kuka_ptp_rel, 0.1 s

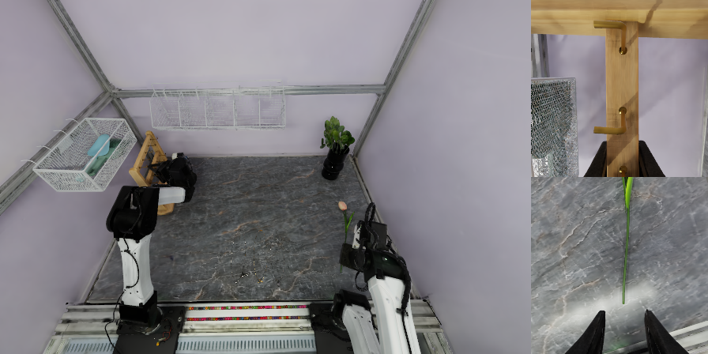R joints -14 41 35 -62 2 4, 156 -351 108, 36 -12 -93, -34 -94 -1, 40. L joints -7 130 78 57 -77 94, 513 412 173, 33 94 1, 0 1 -100, 22. Camera -51 -60 791, 64 -1 -77, -2 -100 0

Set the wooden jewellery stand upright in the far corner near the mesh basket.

L: PTP_REL {A1 0.01, A2 -0.23, A3 -0.13, A4 -0.52, A5 0.18, A6 -0.51}
L: GRIP(60.3)
